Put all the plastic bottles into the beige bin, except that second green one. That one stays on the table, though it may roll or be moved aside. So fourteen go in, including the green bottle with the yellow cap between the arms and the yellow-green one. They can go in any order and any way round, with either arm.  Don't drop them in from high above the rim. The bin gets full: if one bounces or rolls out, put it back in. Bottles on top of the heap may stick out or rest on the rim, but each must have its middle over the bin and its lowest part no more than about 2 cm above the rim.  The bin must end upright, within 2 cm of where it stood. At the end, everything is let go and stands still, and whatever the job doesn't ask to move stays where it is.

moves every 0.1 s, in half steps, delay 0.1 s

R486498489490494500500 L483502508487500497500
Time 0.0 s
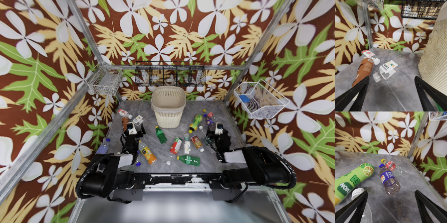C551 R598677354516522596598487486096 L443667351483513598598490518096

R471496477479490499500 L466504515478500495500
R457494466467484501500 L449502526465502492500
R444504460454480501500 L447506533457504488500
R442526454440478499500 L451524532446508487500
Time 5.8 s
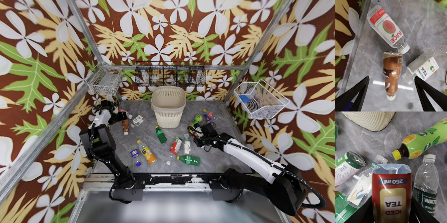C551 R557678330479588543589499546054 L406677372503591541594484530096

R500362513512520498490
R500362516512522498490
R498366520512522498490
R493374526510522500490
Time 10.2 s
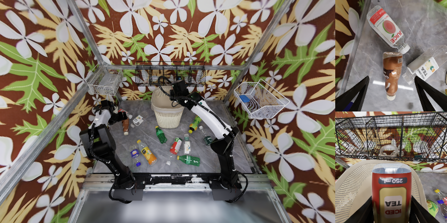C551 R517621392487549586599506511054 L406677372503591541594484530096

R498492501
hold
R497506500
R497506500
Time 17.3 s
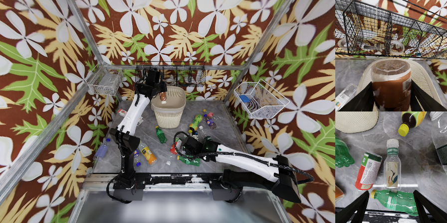C551 R541678311490590542599514493090 L493611399523552582596473490060

L510524502498506517490
L510522500498506517490
L507512497499506514490
L507512497500504513490
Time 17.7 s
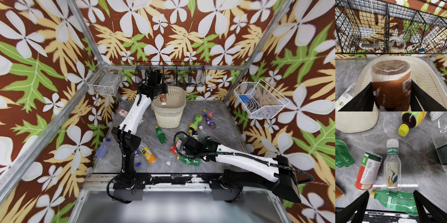C551 R541678311490590542599514493090 L494615399522555581597479488060

L507514497499504514490
L509514498500504513490
L504512499499504511490
L501506502501502507490
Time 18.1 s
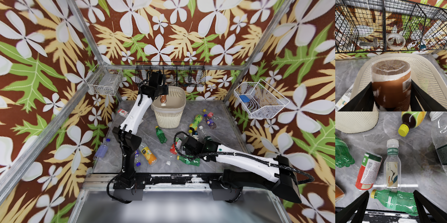C551 R541678311490590542599514493090 L496617398522557579597483485060

hold
hold
hold
hold
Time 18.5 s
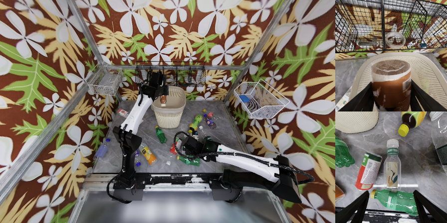C551 R541678311490590542599514493090 L496618398522558579598484485060

hold
hold
hold
hold
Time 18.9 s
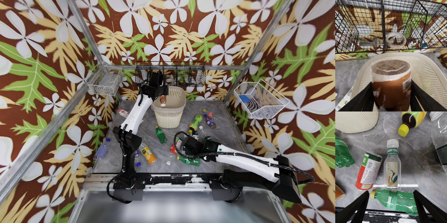C551 R541678311490590542599514493090 L496618398521558579598486485060

hold
hold
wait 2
R499522508 L502498499500500500520
R500544516 L502496499500500500520
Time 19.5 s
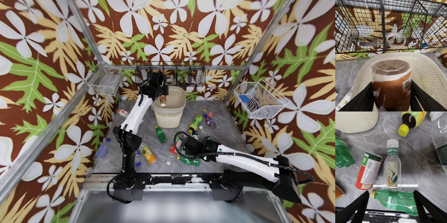C551 R541678311490590542599514493090 L496618398520558579598486485060

R496568521 L500494500500500500518
R486580524 L500492500
R478578523500496503493 L493484488502500499500
R472568523501496504493 L485476476
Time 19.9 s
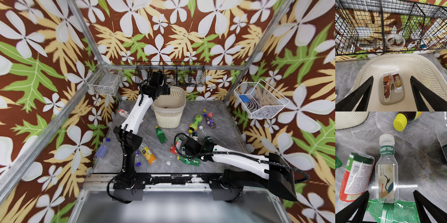C551 R544688313493591541599512491089 L496617399521556580598486485079

R470548520501496507483 L472474459505500496500
R471536515501494507487 L459458440509502492500
R478522510499494506460 L448448429517502489500
R485514504500494503460 L447424435526504484500
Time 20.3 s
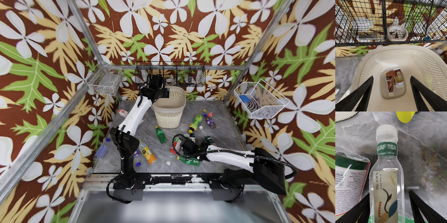C551 R541696316492590542599513491065 L494621393520560577598487485079

R490510500498496501460 L442428441526502484500
R493510498498496501460 L444444447523504487500
R495496497497496500460 L448460449515504493500
R496482495497496500460 L448470449507504497500
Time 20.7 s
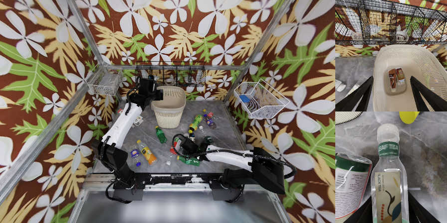C551 R541696317491590543599515491055 L484615384521553582598484485079

R499456496 L444472450500502503494
R499430498500496503490 L440478445493502508494
R497408505504496505490 L435490442484500515492
R499400508507496505490 L434498438477500519495
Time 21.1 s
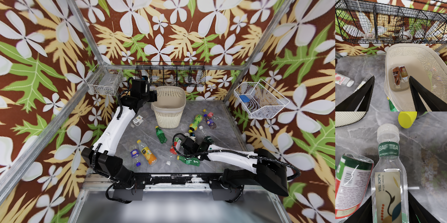C551 R541691317490590543599515492055 L475613380519553583598486487072

R505404509505496503490 L433500436475500520494
R509406508506496501490 L431506435475500520500
R510406510507496499490 L433522433475500520500
R508404509508496501490 L435524432478500518500
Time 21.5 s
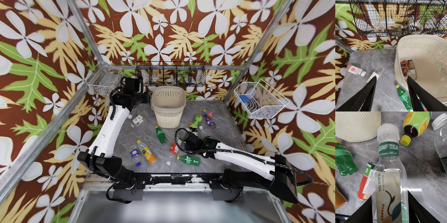C551 R540677319486587547598519493055 L465615374511563576599495490066

R508402509508498501490 L438520430484500515500
R510400510510498500490 L439524431487500513500
R510400510513500500490 L442530431489502512500
R512400508513500500490 L444534437490502510500
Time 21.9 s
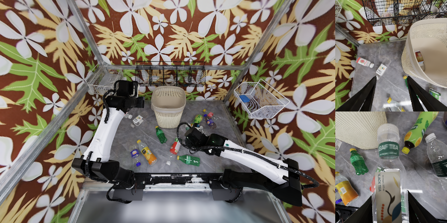C551 R540663320483585550597522495055 L456619367504570571600503491066

R510400510513500500490 L447534440490504510500
R508398509513500500490 L450532445492504509500
R506400513513500500490 L453530448493504508500
R504404515512500498490 L454532447495506507500
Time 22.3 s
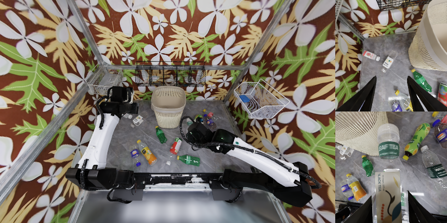C551 R540648322481581555597525496055 L446626360498574567599509492066

R501412520512498498490 L455530451496506508500
R499414524510498497490 L457528453498506507500
R497418531512498498490 L459528456499506508500
R492418538512498498490 L459532456498506507500
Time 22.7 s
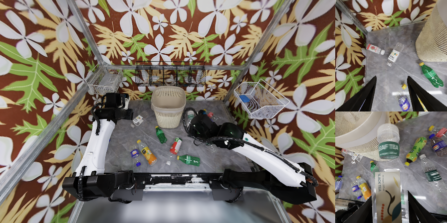C551 R539633325479578559596528498055 L437633354494577563599514492066

R487424544512498498490 L459532456496506508500
R483426549512496498490 L459532459498506507500
R479436556512494498490 L460534460499508508500
R474440560512492498490 L462536459499508508500
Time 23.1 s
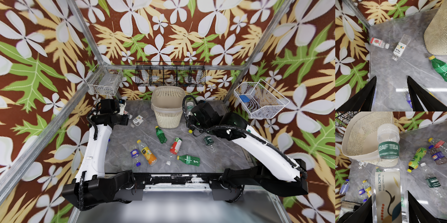C551 R536621333478574563596529500055 L429640348489579560598519492066

R465448562511490501490 L463534461499508508500
R458454565510488502490 L464534462499508508500
R456460567511488504490 L464534465498508507500
R453462569512486506490 L464538465498508507500
